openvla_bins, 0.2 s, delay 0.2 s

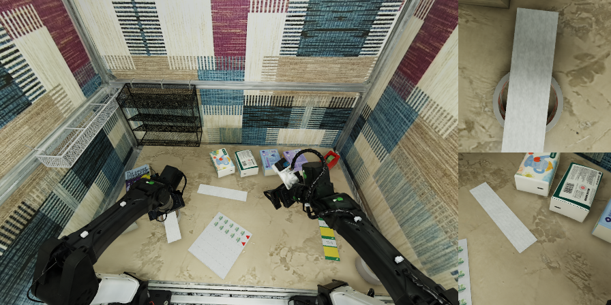R 168 121 729, -48 -4 88, 79 -46 41, 92. L -235 211 781, -15 41 90, 89 -35 31, 75. Camera 834, -1 -69 -72

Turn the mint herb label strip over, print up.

124 128 127 125 126 123 255 129 131 126 125 126 126 205
